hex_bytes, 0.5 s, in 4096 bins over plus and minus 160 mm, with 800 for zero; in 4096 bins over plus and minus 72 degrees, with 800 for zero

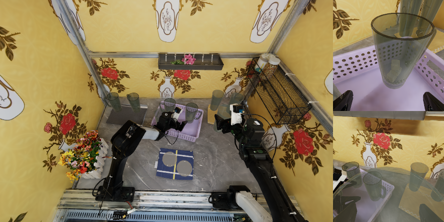R 285 578 441, -26 21 94, 97 1 26, 80. L 90 787 578, 69 33 65, 69 -2 -72, 90. Camera 883, -1 78 63, 100 1 0

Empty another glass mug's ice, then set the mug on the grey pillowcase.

8008008008008008001ED7FA7F87FD7FF7FD7FD000
